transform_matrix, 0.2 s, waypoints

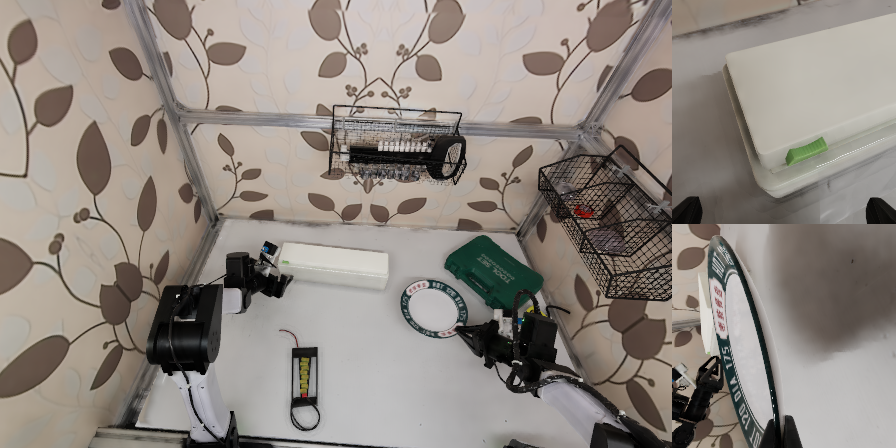R 293 -238 95, 62 60 -50, -36 -35 -86, 2. L 466 272 62, 75 -38 -55, -45 -89 1, 91. Camera -107 63 872, 70 4 -72, 6 -100 1
right matrix: 0.699 -0.359 0.618 0.293 -0.715 -0.351 0.605 -0.238 0.000 -0.865 -0.502 0.095; gripper: 0.002
left matrix: 0.491 -0.448 0.747 0.466 -0.237 -0.894 -0.381 0.272 0.838 0.010 -0.545 0.062; gripper: 0.091

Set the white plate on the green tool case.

right matrix: 0.491 -0.438 0.753 0.342 -0.871 -0.245 0.426 -0.296 -0.002 -0.865 -0.502 0.107; gripper: 0.000
left matrix: 0.491 -0.448 0.747 0.466 -0.237 -0.894 -0.380 0.273 0.838 0.010 -0.545 0.062; gripper: 0.092
